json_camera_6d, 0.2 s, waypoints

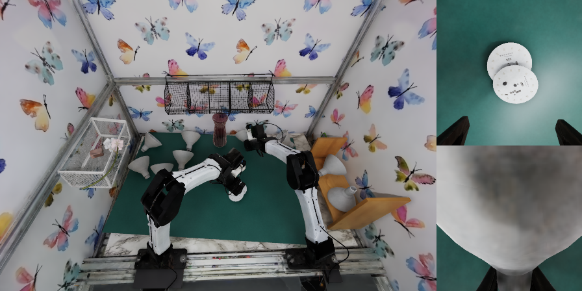R 184 -7 1116, -19 1 98, 96 -22 19, 33. L 67 193 872, 29 52 80, 71 44 -55, 92. Camera 885, 1 -66 -75
{"right": {"position": [0.184, -0.007, 1.116], "rotation": [-0.212, -0.977, -0.035, 0.959, -0.215, 0.186], "gripper": 0.033}, "left": {"position": [0.067, 0.193, 0.872], "rotation": [0.640, -0.730, 0.240, 0.710, 0.442, -0.548], "gripper": 0.092}}

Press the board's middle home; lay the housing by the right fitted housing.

{"right": {"position": [0.183, 0.010, 1.131], "rotation": [-0.235, -0.972, 0.008, 0.950, -0.228, 0.211], "gripper": 0.000}, "left": {"position": [0.076, 0.217, 0.895], "rotation": [0.654, -0.715, 0.248, 0.702, 0.452, -0.550], "gripper": 0.092}}
